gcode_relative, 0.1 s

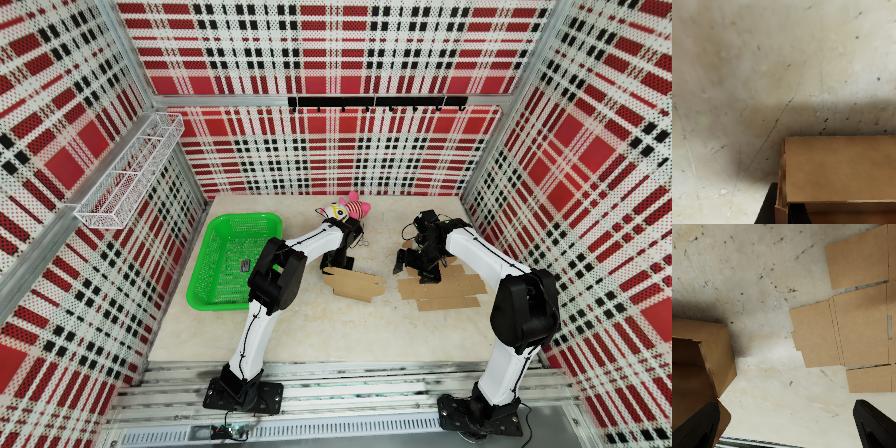R 346 -143 99, 1 26 -97, -15 -96 -26, 86. L 363 84 28, -3 -2 -100, -16 -99 3, 4. Camera -119 70 855, 66 3 -75, 7 -100 2

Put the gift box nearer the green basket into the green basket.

T1 G91 G1 X-0.2 Y0.8 Z0.6
T2 G91 G1 X0.5 Y0.1 Z-0.3 A1.1 B-0.2 C0.1 S0.0
